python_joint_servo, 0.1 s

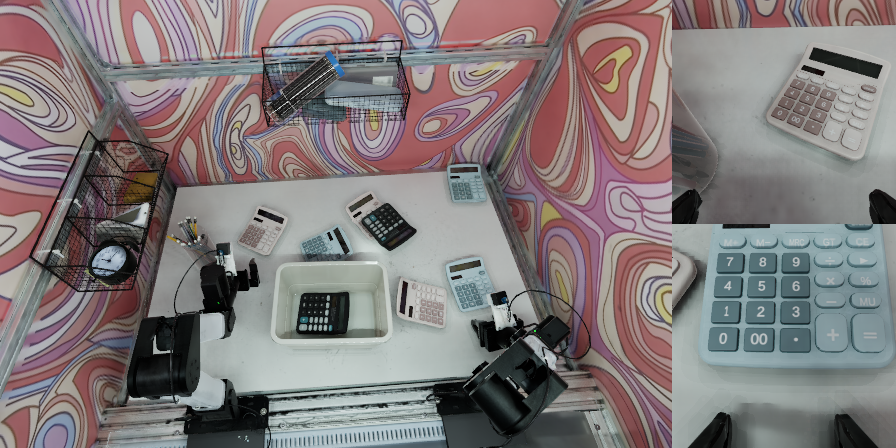R joints -58 64 11 -19 -41 -60, 183 -383 14, 69 14 -71, 17 -98 -3, 55. L joints 0 89 21 42 1 2, 382 304 79, 90 0 -44, -1 -100 -2, 95. Camera -128 24 997, 56 -2 -83, -6 -100 -2
right.servo_j([-1.012, 1.114, 0.198, -0.330, -0.720, -1.048])
right.gripper.move(0.055)
left.servo_j([0.006, 1.551, 0.374, 0.737, 0.017, 0.039])
left.gripper.move(0.095)

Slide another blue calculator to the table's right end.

right.servo_j([-1.015, 1.155, 0.177, -0.239, -0.721, -1.051])
right.gripper.move(0.056)
